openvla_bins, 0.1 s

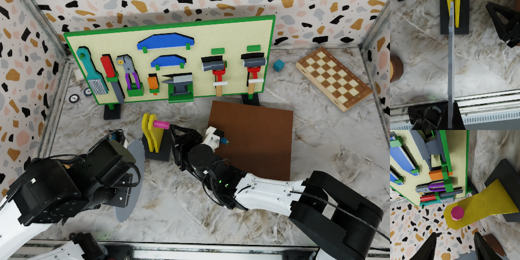R -58 14 785, -57 -56 60, -3 74 67, 49. L -173 123 649, 10 10 99, 98 14 -11, 3. Camera 860, -6 -44 -90

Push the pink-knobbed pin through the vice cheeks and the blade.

124 125 132 128 129 129 134 129 126 131 128 128 128 0
